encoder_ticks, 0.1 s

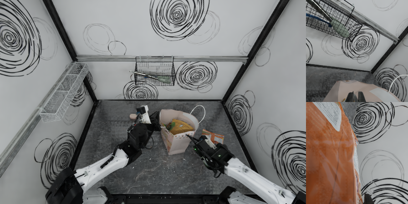R joints 34 63 40 -55 64 -12, 234 -327 185, 58 -70 -42, 25 -34 91, 15. L joints -45 77 49 28 -19 -30, 354 40 330, 90 -43 1, -37 -77 51, 6. Camera -75 64 892, 67 0 -74, 0 -100 1
2436,2763,2504,1423,2780,1913,15,1536,2925,2608,2370,1833,1702,6

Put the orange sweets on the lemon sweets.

2424,2797,2479,1400,2830,2043,12,1536,2925,2608,2370,1833,1702,3
